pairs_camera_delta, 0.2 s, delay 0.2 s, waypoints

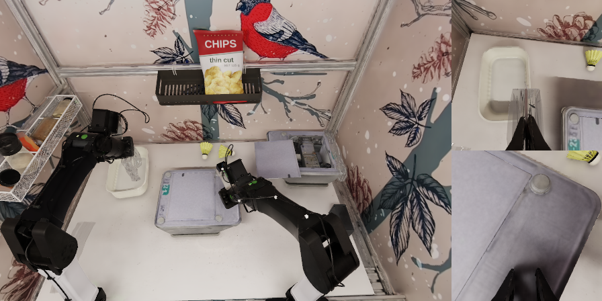R 10 161 889, -29 20 94, 85 -39 35, 20. L -355 -3 856, -7 6 100, 99 -11 7, 2. Camera 900, -1 -67 -74

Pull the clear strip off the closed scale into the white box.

R: position x=+7 y=+26 z=+11 rotation rx=-5.0 ry=+2.3 rz=-2.0 grip=-1 | L: position x=-28 y=-46 z=+0 rotation rx=+3.4 ry=+1.2 rz=+1.8 grip=-2
